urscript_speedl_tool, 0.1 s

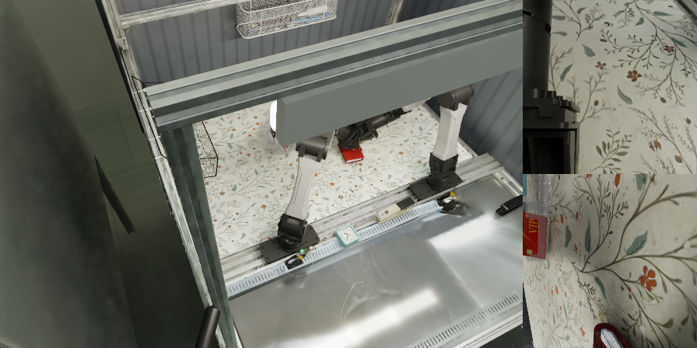R 380 1139 1015, -85 51 -14, 51 86 7, 0. L 373 1124 982, 87 48 12, 15 -3 -99, 18. Camera 1173, 0 80 60, 100 0 0

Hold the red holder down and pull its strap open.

speedl(in_tool([0.000, 0.000, 0.000, 0.00, 0.00, 0.00]), a=5) # right
rq_move(255) # right
speedl(in_tool([0.033, 0.003, -0.012, 0.00, 0.00, 0.00]), a=5) # left
rq_move(241) # left
